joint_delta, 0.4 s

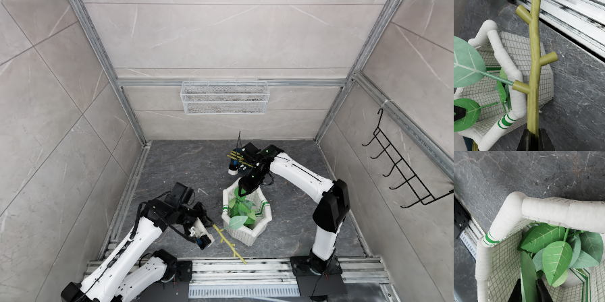R joints 39 108 101 -76 -26 -3, 251 -9 183, -19 42 -88, 64 -63 -44, 12. L joints -31 53 51 -63 33 112, 126 124 195, 3 -66 -75, -48 64 -59, 8. Camera -127 77 902, 65 -3 -76, -4 -100 1

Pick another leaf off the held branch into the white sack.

R511526474494519516527 L474516523495487487492
